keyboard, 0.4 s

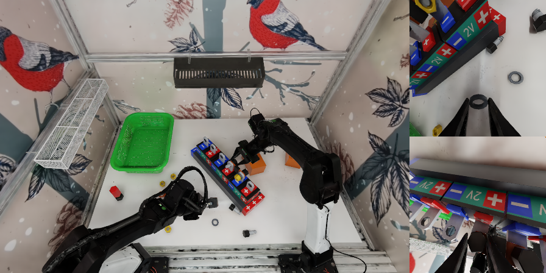R 129 747 480, -64 76 -13, 53 31 -79, 26. L -11 810 324, 56 72 41, 13 42 -90, 29. Camera 887, 0 77 64, 100 0 0

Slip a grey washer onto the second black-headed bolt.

R> x26 L> d20 r15 w33 i7 q2 l13 x29
